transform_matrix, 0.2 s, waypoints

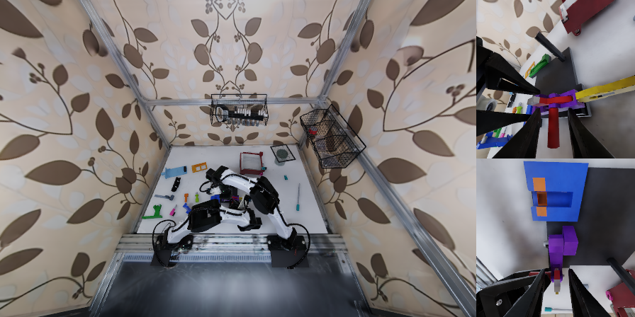R 241 16 72, 1 -10 -99, 100 -2 1, 34. L 217 -16 51, 88 34 -35, 0 -71 -70, 39. Camera -140 -64 896, 64 2 -77, 1 -100 -2
right matrix: 0.023 1.000 0.008 0.241 0.995 -0.022 -0.102 0.016 -0.102 0.010 -0.995 0.072; gripper: 0.034
left matrix: 0.483 -0.004 0.876 0.217 -0.617 -0.711 0.337 -0.016 0.621 -0.703 -0.346 0.051; gripper: 0.039

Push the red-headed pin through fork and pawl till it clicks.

right matrix: 0.032 0.999 -0.005 0.238 0.992 -0.033 -0.125 0.012 -0.125 -0.001 -0.992 0.080
left matrix: 0.473 -0.014 0.881 0.213 -0.638 -0.695 0.331 -0.016 0.608 -0.718 -0.338 0.053
